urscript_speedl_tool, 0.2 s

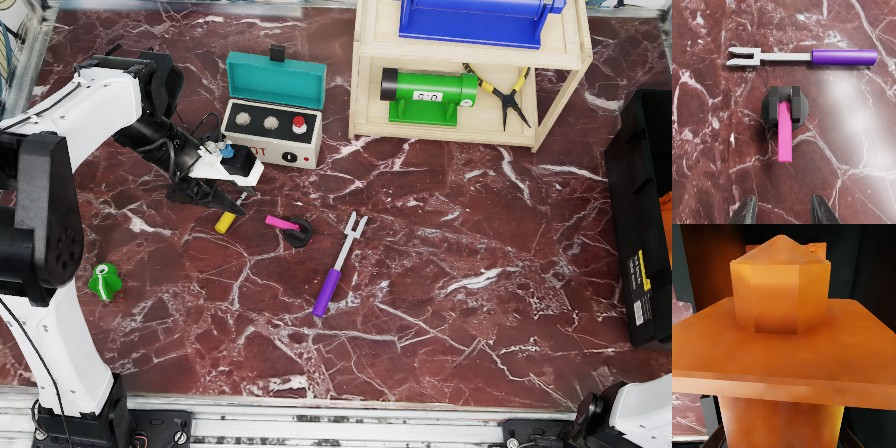R 471 644 304, 4 100 3, 100 -3 -5, 46. L -128 739 366, 67 71 -23, -35 2 -94, 33. Camera 822, 1 91 41, 100 -1 0

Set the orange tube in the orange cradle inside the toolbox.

speedl(in_tool([-0.008, -0.012, 0.129, 0.15, 0.01, 0.00]), a=5) # right
rq_move(255) # right
speedl(in_tool([0.000, 0.000, 0.000, 0.00, 0.00, 0.00]), a=5) # left
rq_move(164) # left
